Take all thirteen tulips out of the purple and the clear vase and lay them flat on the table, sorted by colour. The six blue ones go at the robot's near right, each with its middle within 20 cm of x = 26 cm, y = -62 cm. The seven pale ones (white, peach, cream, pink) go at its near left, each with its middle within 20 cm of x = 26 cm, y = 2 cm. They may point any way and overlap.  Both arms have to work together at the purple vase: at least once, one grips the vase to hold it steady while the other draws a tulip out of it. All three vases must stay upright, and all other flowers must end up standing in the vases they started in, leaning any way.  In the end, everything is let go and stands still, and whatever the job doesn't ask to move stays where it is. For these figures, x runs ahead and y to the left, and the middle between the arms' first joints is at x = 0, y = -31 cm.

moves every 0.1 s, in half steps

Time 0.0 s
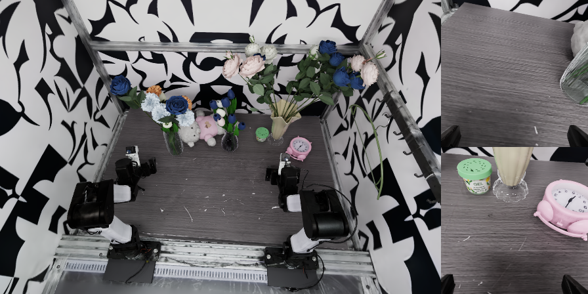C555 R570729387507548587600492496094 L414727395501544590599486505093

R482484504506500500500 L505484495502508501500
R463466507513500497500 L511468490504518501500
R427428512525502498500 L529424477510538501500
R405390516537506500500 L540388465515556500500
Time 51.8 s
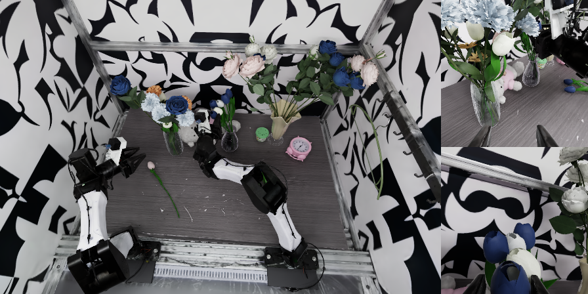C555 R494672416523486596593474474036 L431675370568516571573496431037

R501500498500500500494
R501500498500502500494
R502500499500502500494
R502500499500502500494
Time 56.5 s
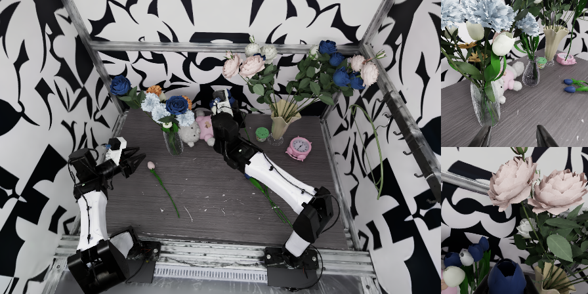C555 R513640399514509599592463490023 L431675370568516571573496431038

R577658489429480471490
R571674488422482475490
R575672481420486481490
R581660474422492490490
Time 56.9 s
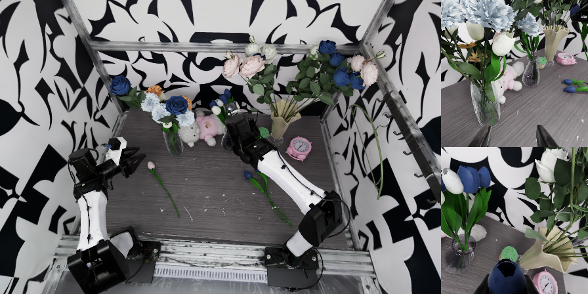C555 R524663400511540591587451511023 L431675370568516571573496431038

R583652468422496496490
R582656462419498499490
R581666459415500502490
R578670454411502508490
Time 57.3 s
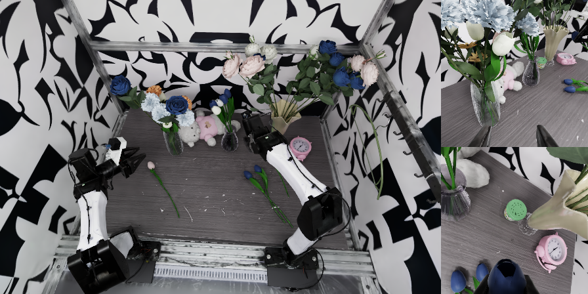C555 R539685397514571569586457527023 L431675370568516571573496431038

R575662451412504512490
R572644447417506517490
R568628446422508521490
R562616446427508526490
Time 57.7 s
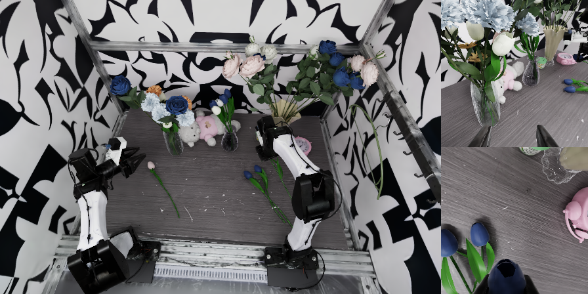C555 R555714390512596525592480534023 L431675370568516571573496431038

R558612445431510527490
R539608452448506524490
R522606462462502519490
R503588474480496513490
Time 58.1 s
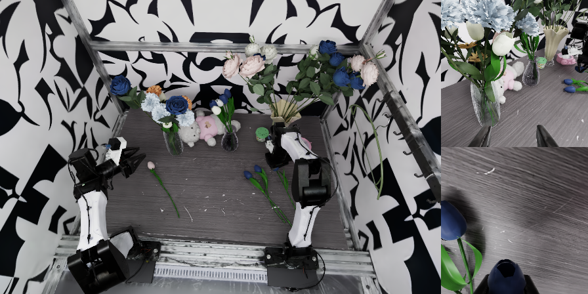C555 R564732385503600500595497530023 L431675370568516571573496431038

R494580484489494510490
R496556493496494507490
R498540499499496504490
R498522501499496504515
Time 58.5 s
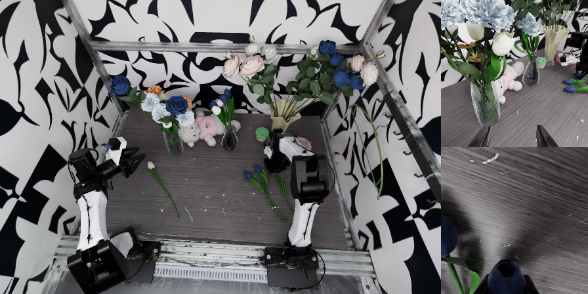C555 R563740383501600497595500531023 L431675370568516571573496431038

R499516498497496503515
R499514496497496503511
R500512492495496503500
R501512490494496500500
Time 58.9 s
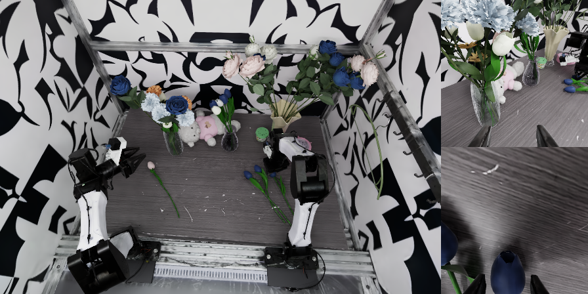C555 R562741385500600499595500531037 L431675370568516571573496431038

R499512487494496500500
R501510488494496500500
R501506488
R500502492
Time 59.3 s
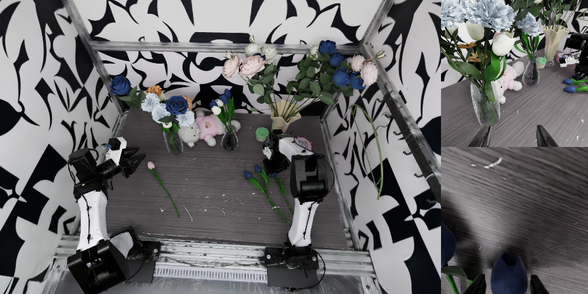C555 R562742384500600498594501533037 L431675370568516571573496431038

R502500494
R501500496
hold
hold
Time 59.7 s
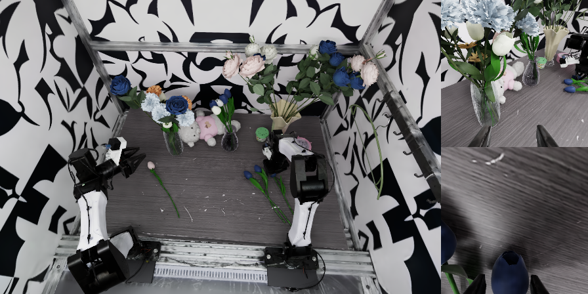C555 R562742383500600497594501534037 L431675370568516571573496431038

hold
hold
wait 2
R500482500 L521504506500502508500
R499464502 L543506511502504515500
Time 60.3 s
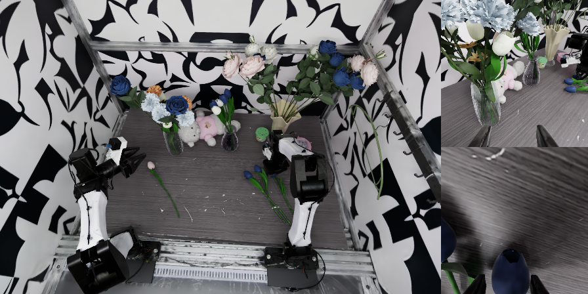C555 R562742382500600495594502533037 L432675371569517571572497431038

R496428507509502506500 L587514523506506531500
R493392519519502513500 L616520533511504544500
R487372527540504527500 L629518542517498552500
R478362536558502540500 L619514552523486554500
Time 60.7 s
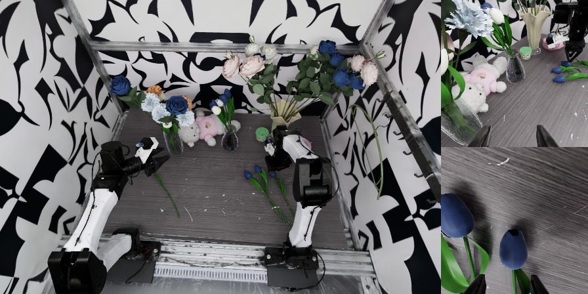C555 R562731383493600502595506531037 L456679371574529561561512421038

R473364538570500547500 L611514564520470549505
R466376543575498553500 L609512572516456541506
R462378550579494554500 L598496582510438523509
R460372556583490553500 L586480591505422503506
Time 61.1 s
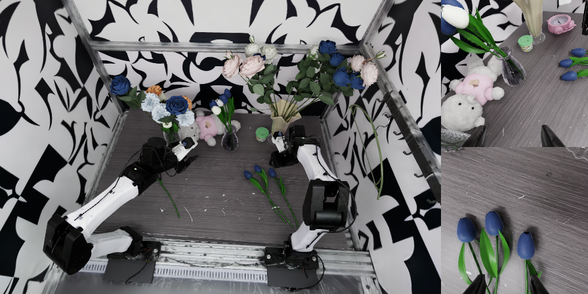C555 R560715385470590532593520532037 L481683377561542567562528427047

R460358556590484551505 L562466595503410482500
R461346554594478550505 L546456591503404466500
R463338546596472542500 L527450586506406454500
R465332540598468536500 L519448577508410446500
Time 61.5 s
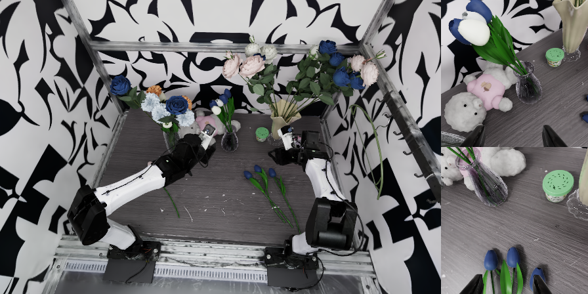C555 R557701388452568555586526543041 L493681388539539583584522451048

R466328528600462528500 L511450569511416443500
R467324516602460521500 L510452563514420440500
R471342507590464513500 L509456554518426439500
R475362500577468506500 L508460550520428439500
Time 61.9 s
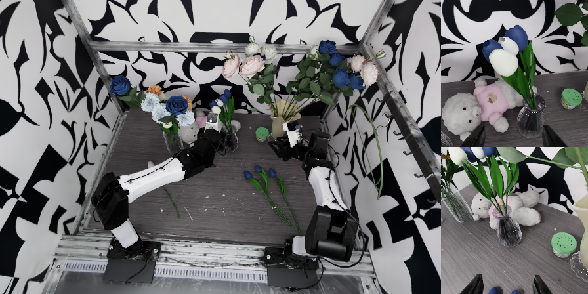C555 R554682391434533568574514565041 L499674400511527596599497489048

R480396497557478503500 L502468538518440447500
R487426494539486500500 L497474528516452457500
R489446493527492499500 L490486514512468472500
R493452494521496499500 L489492503508478484500
